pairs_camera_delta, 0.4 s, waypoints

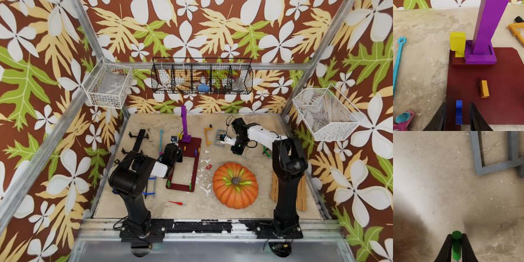R 231 124 979, -8 55 83, 47 -71 52, 12. L -118 114 979, 11 -29 95, 99 9 -9, 28. Camera 881, 0 -63 -78

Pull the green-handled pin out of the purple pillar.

R: position x=+6 y=+13 z=+3 rotation rx=-3.6 ry=+1.3 rz=+0.3 grip=-12 | L: position x=+0 y=+0 z=+0 rotation rx=+0.1 ry=+0.0 rz=+0.0 grip=-1
